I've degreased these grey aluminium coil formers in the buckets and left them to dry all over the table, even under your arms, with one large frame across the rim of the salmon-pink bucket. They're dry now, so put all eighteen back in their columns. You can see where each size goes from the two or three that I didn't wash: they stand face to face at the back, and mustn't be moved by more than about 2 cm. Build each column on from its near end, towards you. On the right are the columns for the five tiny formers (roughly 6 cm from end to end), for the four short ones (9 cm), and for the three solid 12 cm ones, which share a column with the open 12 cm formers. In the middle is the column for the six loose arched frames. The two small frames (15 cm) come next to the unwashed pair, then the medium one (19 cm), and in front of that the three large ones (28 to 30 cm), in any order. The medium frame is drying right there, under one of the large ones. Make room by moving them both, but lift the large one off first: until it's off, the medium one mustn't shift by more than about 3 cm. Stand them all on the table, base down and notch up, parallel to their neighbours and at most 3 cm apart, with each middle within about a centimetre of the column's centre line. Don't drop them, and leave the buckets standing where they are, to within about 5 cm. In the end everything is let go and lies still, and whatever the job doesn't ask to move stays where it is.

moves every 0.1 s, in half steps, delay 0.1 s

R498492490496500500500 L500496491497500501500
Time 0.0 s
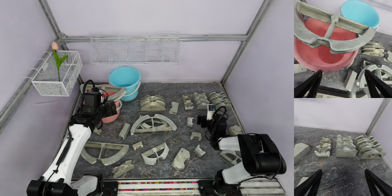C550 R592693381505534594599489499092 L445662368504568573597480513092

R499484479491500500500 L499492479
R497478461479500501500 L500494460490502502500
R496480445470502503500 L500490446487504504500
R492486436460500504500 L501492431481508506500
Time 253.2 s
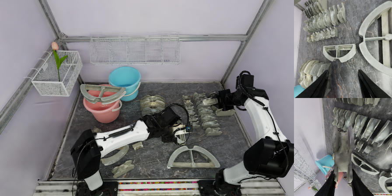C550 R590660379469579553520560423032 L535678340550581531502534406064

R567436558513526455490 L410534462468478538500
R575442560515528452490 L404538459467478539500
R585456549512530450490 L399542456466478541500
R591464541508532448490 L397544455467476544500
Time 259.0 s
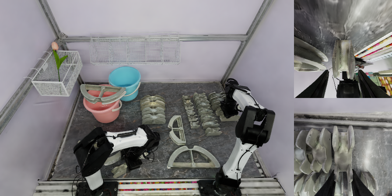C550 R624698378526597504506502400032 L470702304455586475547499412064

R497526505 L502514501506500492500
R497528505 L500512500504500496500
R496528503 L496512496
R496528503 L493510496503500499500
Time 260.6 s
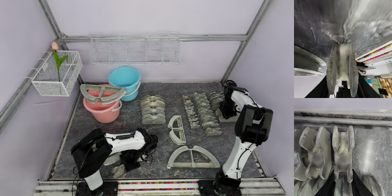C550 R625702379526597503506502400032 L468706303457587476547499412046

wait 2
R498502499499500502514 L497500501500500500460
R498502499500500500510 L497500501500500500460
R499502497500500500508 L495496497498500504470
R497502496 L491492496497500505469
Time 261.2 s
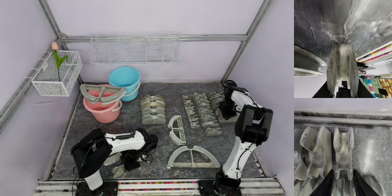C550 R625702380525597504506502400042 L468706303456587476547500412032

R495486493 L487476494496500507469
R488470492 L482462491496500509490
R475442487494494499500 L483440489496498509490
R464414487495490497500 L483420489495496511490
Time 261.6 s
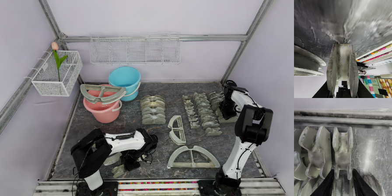C550 R624701379525597503506501400041 L468706303457587476548500412032

R448402492496476494506 L498416495497488505490
R437402491498466490506 L509422496501480503490
R453428487497472492500 L504442491498480504490
R449442495501466489510 L515456496501472498490
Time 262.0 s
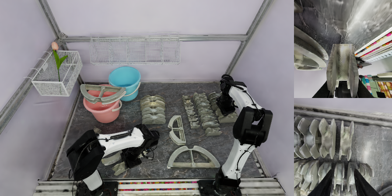C550 R616690380528596505516501401046 L471698304460589478551502414032

R448450501504464488510 L528468503504466493490
R436448502506456487514 L542470510505460489490
R423448497506450487509 L550472516509458487490
R421452492505448485508 L554474518507458486490
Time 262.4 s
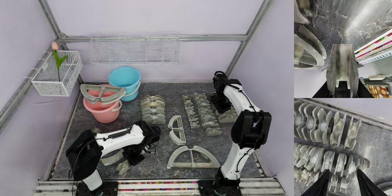C550 R606683381531594513533502406062 L476695306468592477564503423032

R425454489505448485500 L555478521507456486490
R427456486506448483500 L555478523505456485490
R428458484506448483500 L557480524504456484490
R429458480508448484500 L559480525504456484490
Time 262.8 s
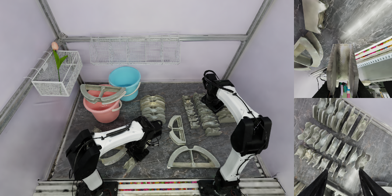C550 R593677379532592523557501418067 L483693309480595477578501437032

R428458479508448484500 L560480528502456483490
R430458474508446484500 L562478529502456483490
R428460473509446482500 L564478532501456480490
R431462468511446483500 L564476532501458480490
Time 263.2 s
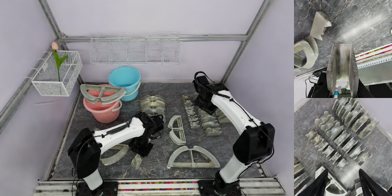C550 R582672375531589533574500433067 L489691313490597478587498451032

R432462466511446483500 L565474535500458478490
R435464465512446481500 L567472536500456478490
R437462464513446482500 L568470538498456477490
R439466461513446482500 L568468538498456477490
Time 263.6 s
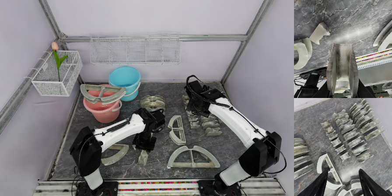C550 R570667369526585545589496455067 L496689317501598479595492469032

R440466459515446483500 L569468541498456477490
R443466458515448483500 L568466543497456474490
R444468456515448483500 L570464544497458474490
R448470456517448484500 L569462546496458473490
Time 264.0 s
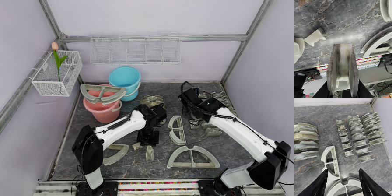C550 R558662360517580557598490485067 L504686323513597481599485492032

R450472453518448482500 L571460547496458473490
R453472452520448483500 L570458548495458470490
R453472452521448484500 L568456547495458470490
R457474452521448486500 L567452549493458470490
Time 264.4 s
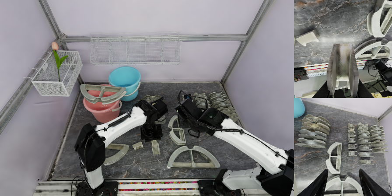C550 R550659351506575566598483511067 L510683328523596483597479513032

R460476451521450486500 L569450550494460468490
R462476452522450487500 L569448550494460468490
R461478449522450487500 L570446553492460467490
R463480448524450487500 L569444555492462467490
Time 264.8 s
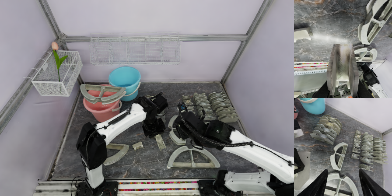C550 R544656342492569572590474534067 L515679333532594486591474533032

R466480452523452489500 L566442555492464467490
R475484470519464494500 L556450544495474470490
R476488477517468497500 L552452539496478471490
R473492478514470498500 L549452536496482471490
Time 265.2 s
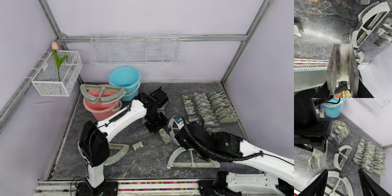C550 R540655334479563575579466551067 L519675338540591488582470549032

R470496474514470498500 L550452538499484470490
R473492478512474499500 L548452538501486471490
R479496492508482502500 L545456536503490472490
R484502501505490503500 L542456532504492475490
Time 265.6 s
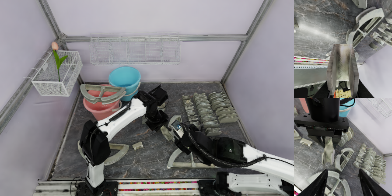C550 R537655330471560574571461559067 L521674341544589489576470558032

R486506506503492504500 L541458534505494476490
R483510507503494504500 L539458533505496476490
R485510508500494504500 L539458533507496477490
R484506505500494504500 L538460530507498477490
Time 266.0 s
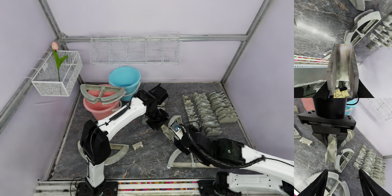C550 R537657330470560575569459560067 L522673342545589490573469561032

R485502504499494506500 L538460528507500477490
R484498501499494506500 L536462527507502477490
R485500499499494506500 L537462525507502477490
R487498500500494504500 L535462524506502479490
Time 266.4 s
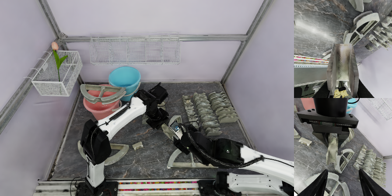C550 R537658331470559575569460560067 L522672343546589491572469562032

R487498500500494504500 L536462522508502479490
R489498499500494504500 L532466521507502481490
R492498498 L521478513505502485490
R496498498 L513490506502502492490
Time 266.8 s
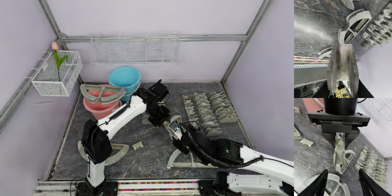C550 R536658331468559574569460561067 L525669345551586493570464561032

L505498503
hold
hold
hold
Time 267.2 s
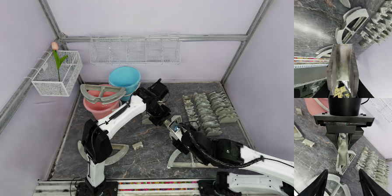C550 R535658331466559574568461562067 L526668346554584493569461561032

hold
R492514512500502504500
R483526521502502510500
R477530529500500509500
R471522530501496507500
